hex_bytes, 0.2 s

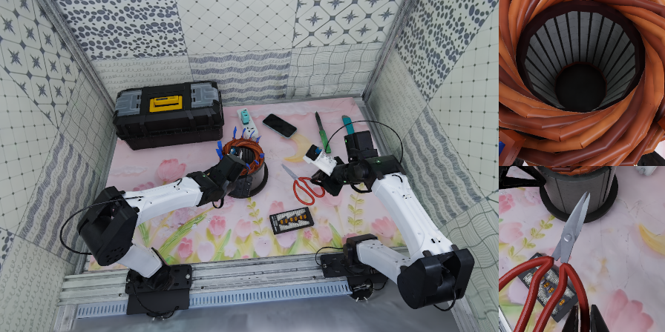R 188 739 427, -55 78 31, 52 2 85, 8. L -64 814 477, 20 76 62, 96 -1 -29, 88. Camera 930, -2 84 54, 100 2 0

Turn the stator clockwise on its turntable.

800800800800800800FFF80774B80B5F67FBA16000
